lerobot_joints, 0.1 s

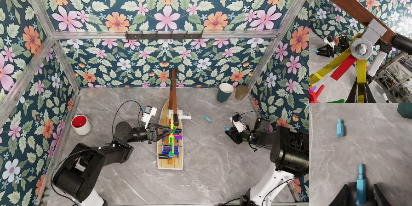R joints -23 109 47 8 -39 -41, 402 -361 13, 65 40 -64, 53 -85 0, 39. L joints -26 94 37 74 59 -61, 270 7 253, 5 -99 13, -68 6 73, 11. Camera -107 72 900, 63 -1 -78, -1 -100 0
{"right_j1.pos": -22.6, "right_j2.pos": 108.7, "right_j3.pos": 46.8, "right_j4.pos": 8.1, "right_j5.pos": -38.9, "right_j6.pos": -41.4, "right_grip.pos": 41, "left_j1.pos": -26.0, "left_j2.pos": 93.6, "left_j3.pos": 36.6, "left_j4.pos": 73.8, "left_j5.pos": 59.2, "left_j6.pos": -61.4, "left_grip.pos": 12}

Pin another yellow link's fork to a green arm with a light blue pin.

{"right_j1.pos": -22.6, "right_j2.pos": 108.8, "right_j3.pos": 47.2, "right_j4.pos": 8.2, "right_j5.pos": -38.9, "right_j6.pos": -41.6, "right_grip.pos": 41, "left_j1.pos": -26.0, "left_j2.pos": 93.6, "left_j3.pos": 36.6, "left_j4.pos": 73.8, "left_j5.pos": 59.2, "left_j6.pos": -61.4, "left_grip.pos": 0}
